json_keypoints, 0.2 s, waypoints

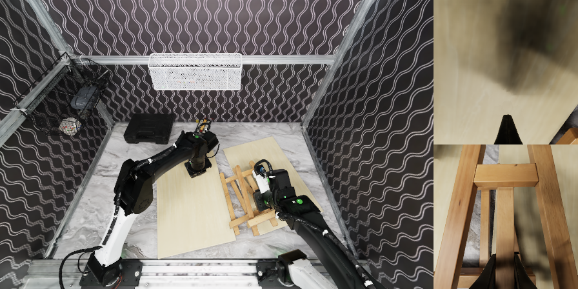R 249 -226 114, 53 21 -82, 35 -94 -1, 19. L 376 20 50, 8 3 -100, 49 -87 1, 0. Camera -56 -62 800, 63 0 -78, 0 -100 0
{"right": {"points": [184.9, -250.5, 212.5, 241.9, -207.8, 114.1, 255.5, -243.8, 113.9]}, "left": {"points": [366.3, 15.7, 170.0, 380.4, 10.9, 50.5, 370.7, 28.4, 50.3]}}

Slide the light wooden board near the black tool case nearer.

{"right": {"points": [185.1, -250.8, 212.7, 244.7, -214.9, 114.2, 253.1, -237.2, 114.1]}, "left": {"points": [411.3, -2.3, 158.7, 439.8, -7.2, 41.8, 430.3, 10.4, 40.4]}}
